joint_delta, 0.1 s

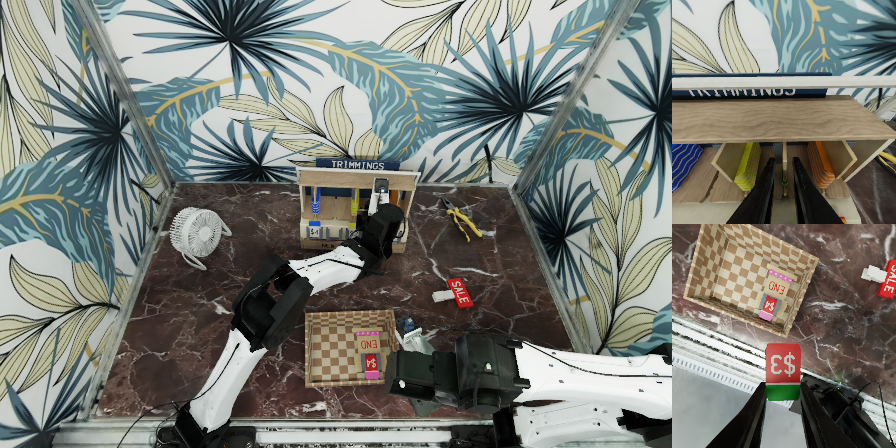R joints 82 69 65 -80 17 57, 75 -113 175, 28 8 -96, 41 -91 4, 31. L joints -46 133 101 19 -41 -9, 526 -68 170, 98 -8 -21, -8 -100 1, 17. Camera -115 58 879, 62 -2 -78, -1 -100 2

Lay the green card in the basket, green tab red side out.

R500500500500500500490 L500500500500500500495
